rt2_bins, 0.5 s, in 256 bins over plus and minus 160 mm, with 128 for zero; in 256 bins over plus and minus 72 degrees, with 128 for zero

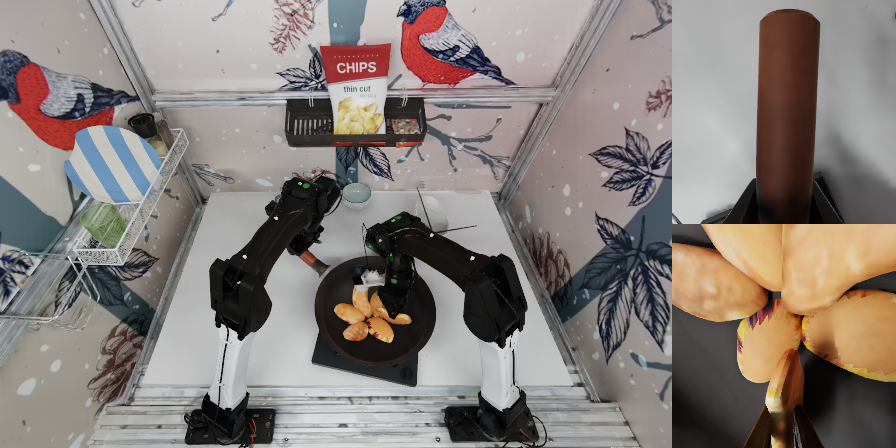R 232 -92 112, -43 3 -90, 80 -45 -39, 14. L 390 162 182, 19 29 -94, 80 -60 -2, 31. Camera -119 51 884, 64 0 -77, -1 -100 -1

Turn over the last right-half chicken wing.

0 126 124 118 127 128 128 230 128 128 128 128 128 128 185
